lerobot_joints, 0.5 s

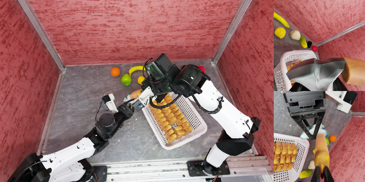R joints 49 98 122 -76 -2 -88, 261 6 338, 38 48 -79, 54 58 61, 5. L joints -46 63 24 36 -12 -63, 277 63 229, 82 -57 -6, -23 -42 88, 41. Camera -107 44 890, 56 -1 -83, -5 -100 -2
{"right_j1.pos": 49.5, "right_j2.pos": 98.1, "right_j3.pos": 122.2, "right_j4.pos": -76.2, "right_j5.pos": -1.8, "right_j6.pos": -88.3, "right_grip.pos": 6, "left_j1.pos": -46.0, "left_j2.pos": 62.8, "left_j3.pos": 23.5, "left_j4.pos": 36.1, "left_j5.pos": -11.8, "left_j6.pos": -62.6, "left_grip.pos": 45}

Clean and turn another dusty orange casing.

{"right_j1.pos": 45.7, "right_j2.pos": 87.3, "right_j3.pos": 106.7, "right_j4.pos": -80.4, "right_j5.pos": -1.5, "right_j6.pos": -78.0, "right_grip.pos": 0, "left_j1.pos": -46.2, "left_j2.pos": 63.0, "left_j3.pos": 23.9, "left_j4.pos": 34.4, "left_j5.pos": -12.5, "left_j6.pos": -62.8, "left_grip.pos": 33}
